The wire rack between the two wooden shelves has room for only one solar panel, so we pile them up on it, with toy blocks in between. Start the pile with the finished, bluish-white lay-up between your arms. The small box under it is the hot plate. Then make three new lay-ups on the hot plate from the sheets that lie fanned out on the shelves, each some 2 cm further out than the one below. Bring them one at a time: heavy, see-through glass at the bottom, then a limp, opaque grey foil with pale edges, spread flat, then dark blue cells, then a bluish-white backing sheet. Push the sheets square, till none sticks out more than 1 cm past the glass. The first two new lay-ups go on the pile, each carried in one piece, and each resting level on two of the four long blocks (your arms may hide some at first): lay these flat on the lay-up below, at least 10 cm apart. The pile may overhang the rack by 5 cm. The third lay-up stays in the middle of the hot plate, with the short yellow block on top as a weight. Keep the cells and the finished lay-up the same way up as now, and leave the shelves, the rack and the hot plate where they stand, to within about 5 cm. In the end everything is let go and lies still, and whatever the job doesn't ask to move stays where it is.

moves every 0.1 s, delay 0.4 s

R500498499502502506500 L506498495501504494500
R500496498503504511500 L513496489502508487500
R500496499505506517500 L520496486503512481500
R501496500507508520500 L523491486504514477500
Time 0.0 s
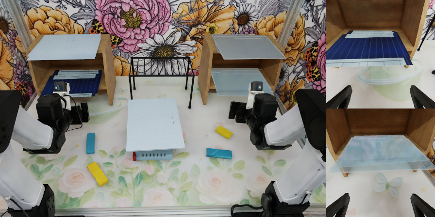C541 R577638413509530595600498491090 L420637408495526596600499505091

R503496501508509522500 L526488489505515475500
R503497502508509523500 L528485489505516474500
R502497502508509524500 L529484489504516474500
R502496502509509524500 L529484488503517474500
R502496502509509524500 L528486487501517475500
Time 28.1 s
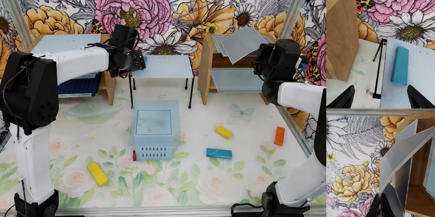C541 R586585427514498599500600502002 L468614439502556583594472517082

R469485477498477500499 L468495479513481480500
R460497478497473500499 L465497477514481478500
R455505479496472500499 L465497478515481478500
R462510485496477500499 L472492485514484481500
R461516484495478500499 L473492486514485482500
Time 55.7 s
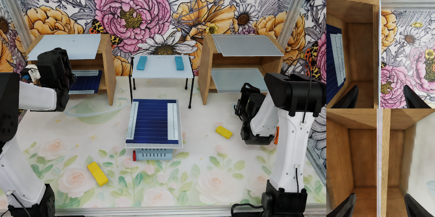C541 R585639435514503599500600497071 L409603430469501595498400501071

hold
hold
L500500500500500500460
L499500500500500500460
L499500500500500500460
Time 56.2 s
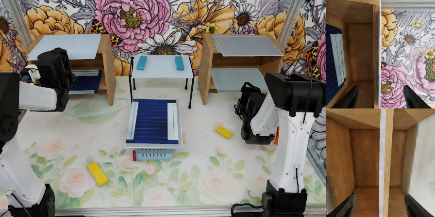C541 R585638435514502599500600498071 L409603430469501595498400501071

L499500500500500500469
L500500500500500500478
hold
hold
hold
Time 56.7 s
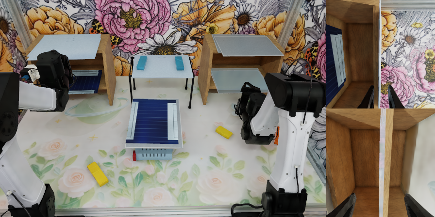C541 R585638435514502599500600498071 L408603430469501595498400501013

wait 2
L503489492500502500500
L506478485500505499500
L514470478500512499500
L520464473502519499500
L526472473501523499500
L532488474499526499500
L538505475496528500500
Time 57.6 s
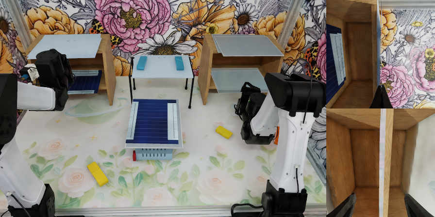C541 R585638435514502599500600498071 L409600429471502596498400501001

L541513475495529501500
L542514473495529501500
L543511472497529501500
L543511470498529501500
L543511469499529501500
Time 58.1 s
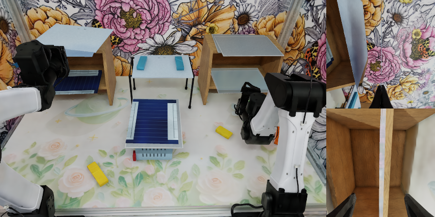C541 R585638435514502599500600498071 L418588421498497600498400497001

L541513468499528501500
L540511468500528501500
L539510467502528501500
L538509466503528500500
L538511464504529500500
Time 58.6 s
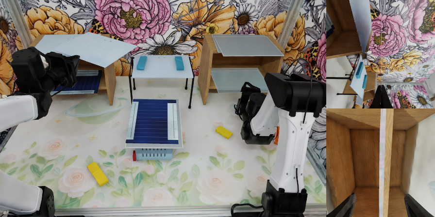C541 R585638435514502599500600498071 L432593413531501595498400501001

L537512463504529500500
L537516463504529499500
L536521463503529499500
L535527464502528499500
L535527464502528499500
